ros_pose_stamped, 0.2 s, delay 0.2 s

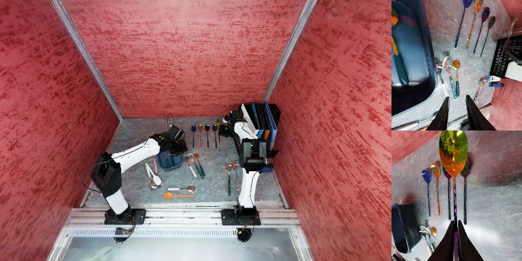R 502 -235 102, 37 39 -84, 1 -91 -42, 6. L 333 3 147, 32 -42 -85, 26 -82 51, 26. Camera -131 -58 901, 64 -1 -77, 0 -100 1
right_pose: {position: {x: 0.5021, y: -0.2348, z: 0.1024}, orientation: {x: -0.959, y: 0.037, z: -0.185, w: 0.212}}
right_gripper: {position: 0.0056}
left_pose: {position: {x: 0.3326, y: 0.0034, z: 0.1474}, orientation: {x: 0.946, y: 0.170, z: 0.125, w: 0.245}}
left_gripper: {position: 0.0263}

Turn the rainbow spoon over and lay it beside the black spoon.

right_pose: {position: {x: 0.5219, y: -0.2787, z: 0.0363}, orientation: {x: -0.986, y: 0.004, z: -0.169, w: 0.004}}
right_gripper: {position: 0.0000}
left_pose: {position: {x: 0.3120, y: -0.0235, z: 0.1219}, orientation: {x: 0.971, y: 0.182, z: 0.107, w: 0.112}}
left_gripper: {position: 0.0219}
